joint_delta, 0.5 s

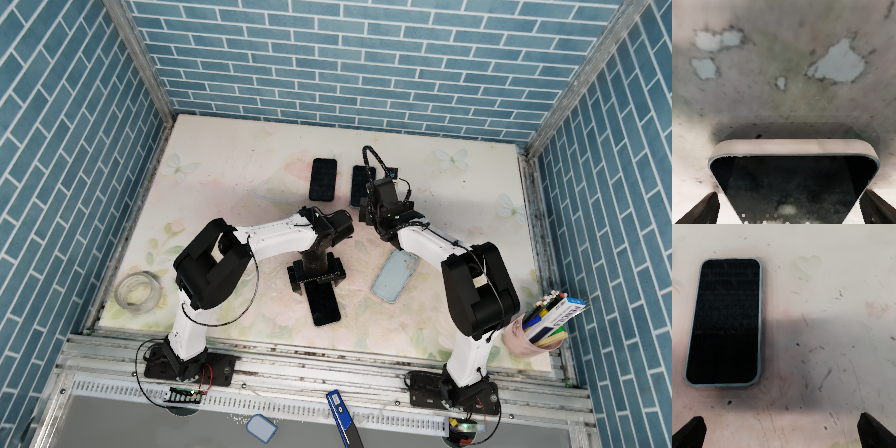R joints 30 108 67 -9 20 21, 443 -122 72, 69 0 -72, 1 -100 1, 93. L joints -44 117 81 -59 12 -66, 221 32 16, -22 -8 -97, 36 -93 0, 89. Camera -128 -24 988, 48 3 -88, 10 -100 2

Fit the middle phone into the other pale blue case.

R500500501499500500501 L500497502492500498473
